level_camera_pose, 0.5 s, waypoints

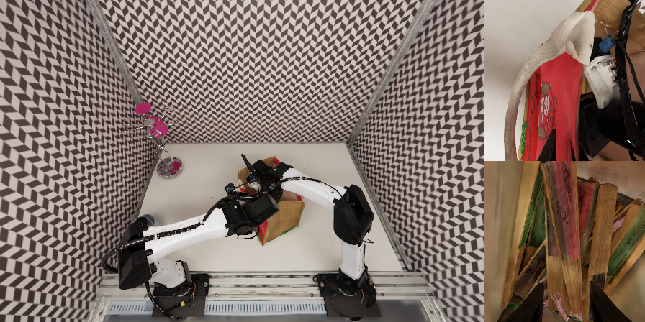R 90 780 410, -10 99 10, 70 0 72, 45. L 26 678 350, 10 71 70, 74 -52 42, 12. Camera 872, -1 77 64, 100 1 0
R522695353490599510570500572045 L506670337510571570574448542012

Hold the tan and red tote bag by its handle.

R523697352491599510568499573044 L506670337510571570575448542000
